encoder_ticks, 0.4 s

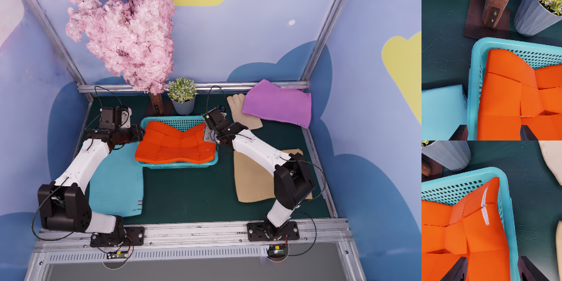R joints 37 92 76 -35 13 41, 365 -80 167, 59 16 -79, -8 -96 -26, 54. L joints -6 80 63 -33 10 -14, 373 238 175, 60 -23 -77, -1 -96 28, 54. Camera -189 -40 984, 54 -3 -84, -4 -100 1
2465,3099,2907,1652,2195,2518,54,1984,2961,2765,1669,2160,1888,54

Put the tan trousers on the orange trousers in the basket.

2465,3099,2904,1652,2195,2518,65,1983,2961,2760,1648,2159,1905,65
